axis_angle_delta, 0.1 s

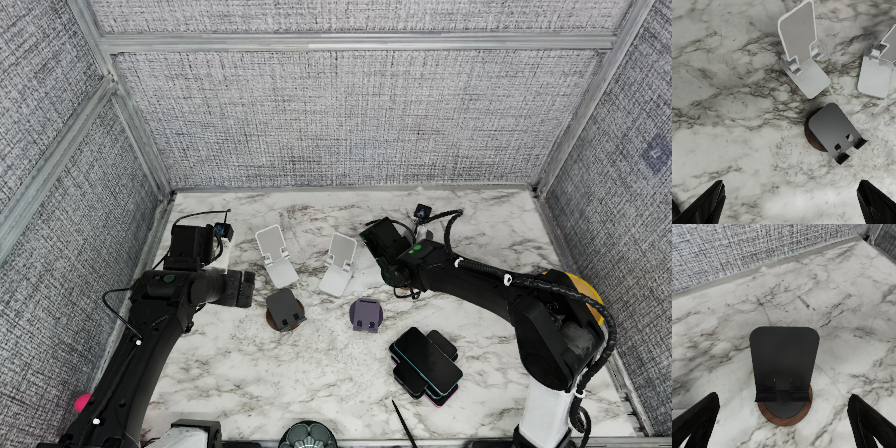R 413 -121 152, 74 -33 -59, -43 -90 -3, 92. L 292 276 199, 56 -10 -83, -17 -98 0, 91. Camera -140 57 896, 64 0 -77, -1 -100 -1

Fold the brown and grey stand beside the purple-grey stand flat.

right position: 2.0 -0.2 -1.3; rotation: 0.42 -0.24 0.88 1.7; gripper: 9.2
left position: 0.0 0.0 0.0; gripper: 9.2
